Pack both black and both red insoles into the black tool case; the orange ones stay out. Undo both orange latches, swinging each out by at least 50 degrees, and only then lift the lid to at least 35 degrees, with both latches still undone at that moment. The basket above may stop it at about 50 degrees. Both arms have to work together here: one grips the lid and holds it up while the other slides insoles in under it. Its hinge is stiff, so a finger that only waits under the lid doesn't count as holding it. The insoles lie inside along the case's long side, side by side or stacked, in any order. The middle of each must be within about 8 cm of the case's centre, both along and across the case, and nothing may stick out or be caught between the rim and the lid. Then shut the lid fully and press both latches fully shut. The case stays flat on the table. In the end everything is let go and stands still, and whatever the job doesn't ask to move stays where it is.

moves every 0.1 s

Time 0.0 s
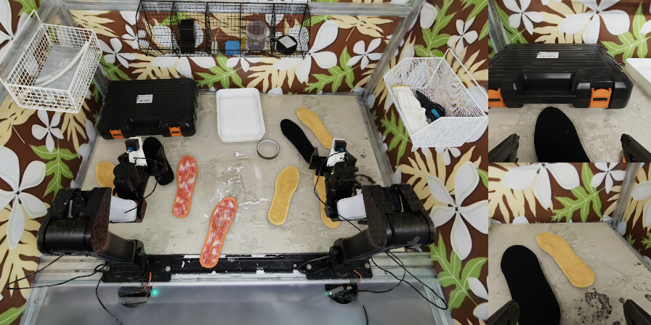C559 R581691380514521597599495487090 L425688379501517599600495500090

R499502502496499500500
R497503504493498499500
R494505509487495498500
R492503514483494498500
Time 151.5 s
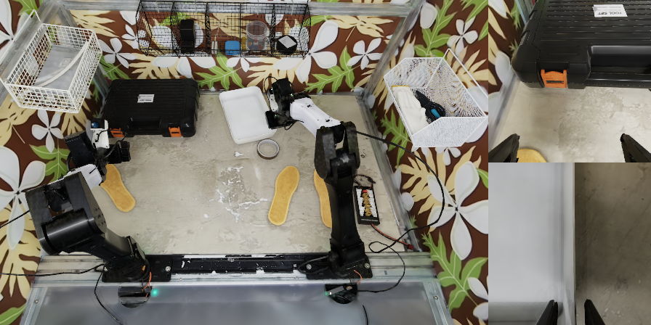C559 R537709423489590541596500527021 L393693387496556583600500505090

R499498506502500501494
R499498505502500501494
R496498504502501501494
R494498502502503501494
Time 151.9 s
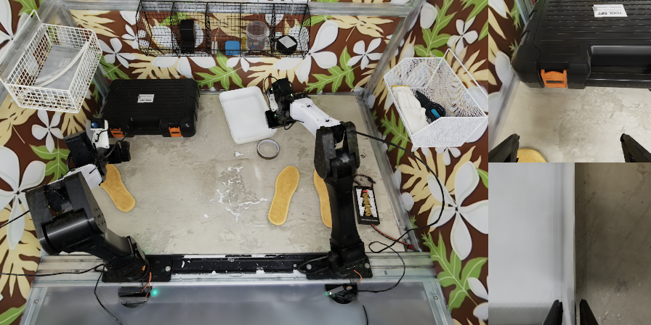C559 R536709423489590542596500527013 L393693387496556583600500505090

R490498498501506501495
R487498496501508500495
R482499492500510500495
R479499490500512500495
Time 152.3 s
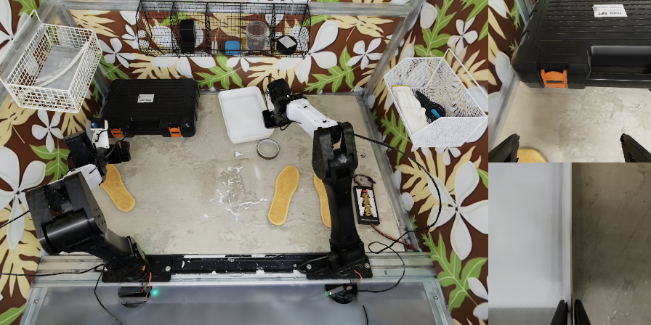C559 R533708423491590544598500521005 L393693387496556583600500505090

R480499490500513500495
R485499491500513499495
R490499493500512498500
R494499494500510498507
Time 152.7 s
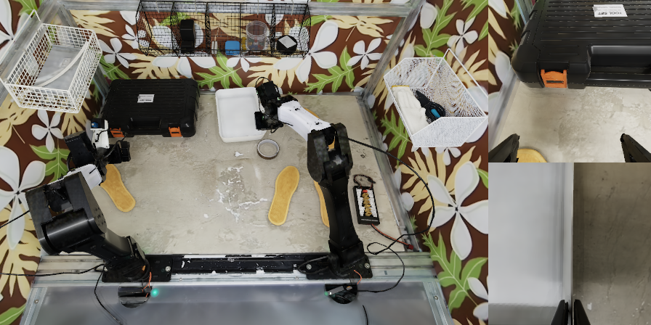C559 R527708420492589544599502513004 L393693387496556583600500505090

R499500496500508497500
R503501498500506497500
R504501498500505497522
R505501499500504496522
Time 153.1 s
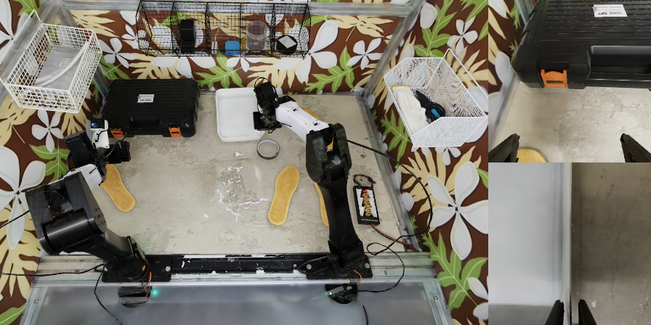C559 R526708420494589545600501510018 L393693387496556583600500505090

R503500498499504497514
R502500498499503498500
R500489498
R499478499
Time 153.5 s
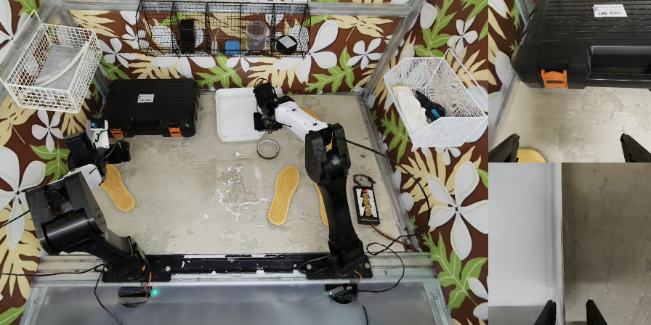C559 R527708419498590544600499507025 L393693387496556583600500505090

R499463499501500500505
R500453498501500500505
R505452481500500500540
R509453465500500500540
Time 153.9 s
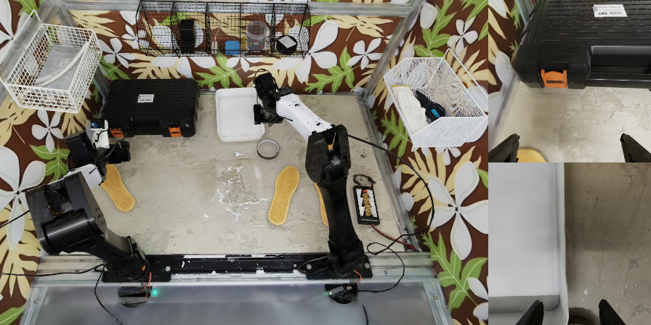C559 R527699419498590544600499506057 L393693387496556583600500505090

R511460458499500500540
R509461465501500501522
R506466478504500502512
R505476482503500501500
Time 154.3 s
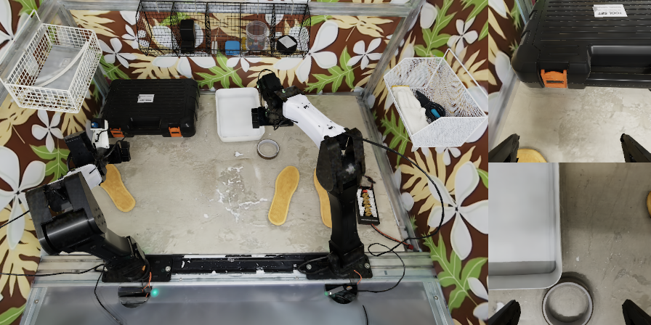C559 R530691409499590543600498507088 L393693387496556583600500505090

R504483486
R502482489503500502500
R502480489503500502500
R503477490504500502500
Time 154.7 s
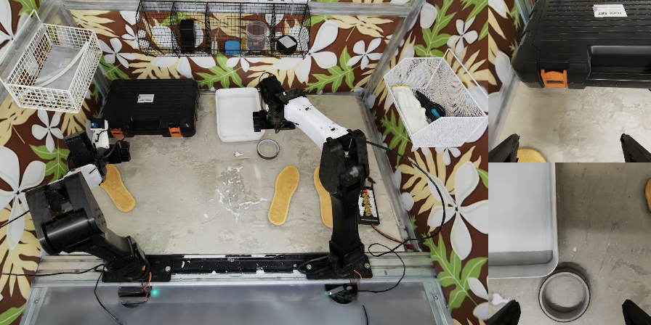C559 R531691405500591541600497506088 L393693387496556583600500505090

R502475490504500502500
R502477489504500502500
R502479490504500502500
R502482492503499502500
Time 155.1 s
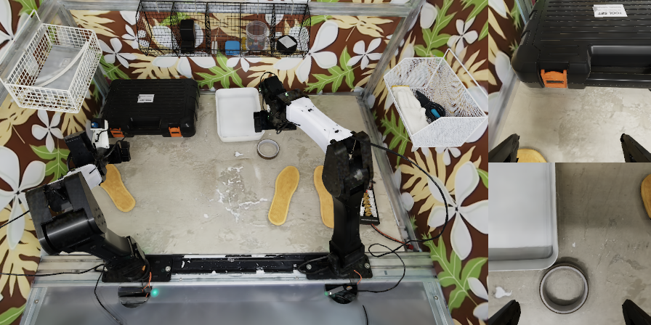C559 R531689403500591542600497506088 L393693387496556583600500505090

R501483496503499502500
R500484497503500502500
R500484497503500502500
R500484497503500502500
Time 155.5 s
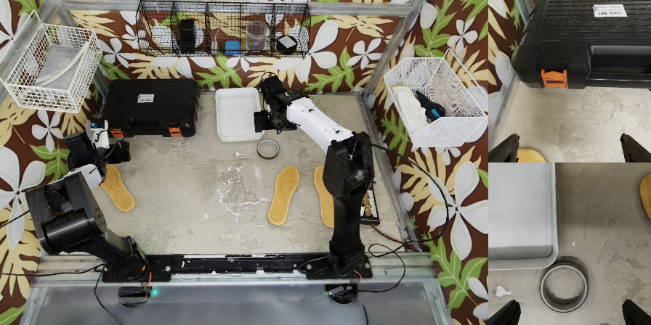C559 R532688403499591543600498506088 L393693387496556583600500505090

R500485497503499502500
R500490498
R500497499
R499503500
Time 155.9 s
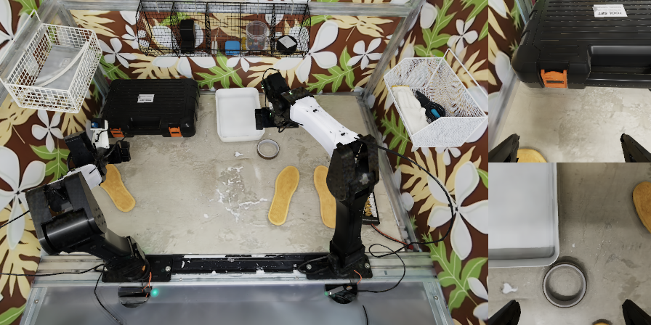C559 R532684402498589545600499506088 L393693387496556583600500505090

R499505500
R499504500
R499503500
R499503501
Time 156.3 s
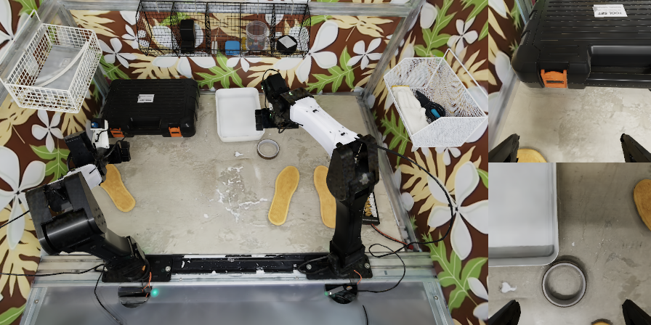C559 R532685402498589545600499506088 L393693387496556583600500505090

R499502501
R499501501
R499502501
hold
hold
hold
hold
R500502500
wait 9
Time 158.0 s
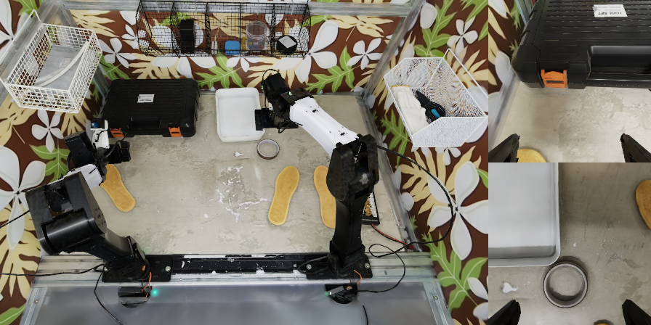C559 R532685402497589545600499507088 L393693387496556583600500505090

hold
hold
hold
hold
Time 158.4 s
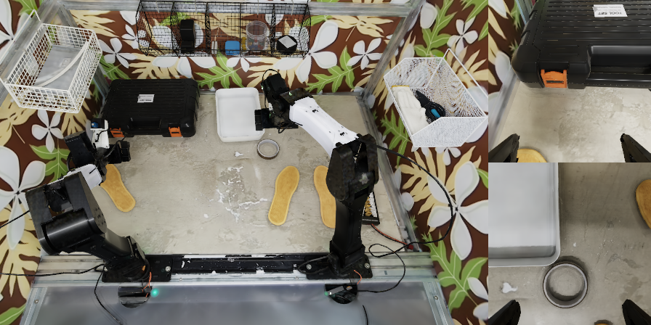C559 R532685402498589545600499507088 L393693387496556583600500505090

done
